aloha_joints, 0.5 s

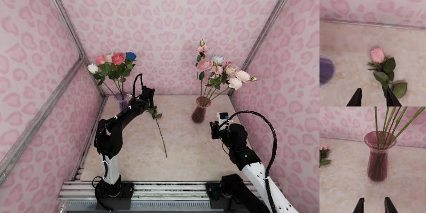R joints 11 40 33 -14 1 0, 293 -253 240, 91 16 -37, 17 -99 0, 25. L joints -23 112 92 -28 -19 -22, 507 150 177, 71 5 -70, 10 -99 3, 33. Camera -117 43 885, 64 1 -77, 0 -100 -2
[-0.403, 1.947, 1.606, -0.483, -0.327, -0.377, 0.36, 0.191, 0.706, 0.575, -0.243, 0.014, 0.006, 0.27]

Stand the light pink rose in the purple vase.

[-0.486, 2.450, 2.300, -1.315, -0.082, -0.697, 0.37, 0.191, 0.706, 0.575, -0.243, 0.014, 0.006, 0.28]
